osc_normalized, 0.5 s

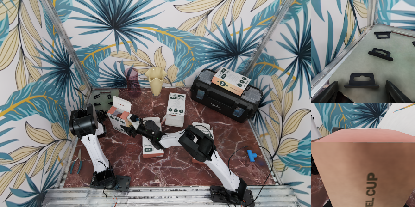R 301 279 109, 36 93 -3, 93 -36 -1, 56. L 402 534 18, 73 56 -39, 60 -80 -1, 73. Camera -135 55 883, 61 6 -79, 10 -100 0

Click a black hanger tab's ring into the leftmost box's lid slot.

[0.000, 0.000, 0.000, 0.000, 0.000, 0.000, -0.21, 0.005, 0.002, 0.006, 0.000, -0.010, 0.003, 0.02]
